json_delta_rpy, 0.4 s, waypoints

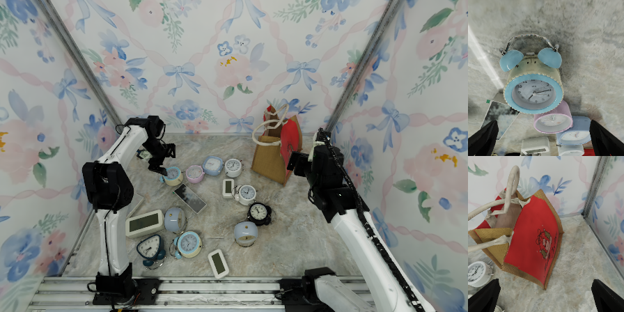R 360 -299 286, 88 -12 -45, -17 -98 -7, 92. L 461 244 99, 2 -20 -98, 98 -18 5, 92. Camera -46 -48 796, 63 0 -78, 0 -100 0

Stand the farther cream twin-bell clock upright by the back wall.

{"left": {"position": {"x": -9.3, "y": -3.0, "z": -11.1}, "rotation": {"roll": 0.0, "pitch": 3.4, "yaw": 0.1}}}
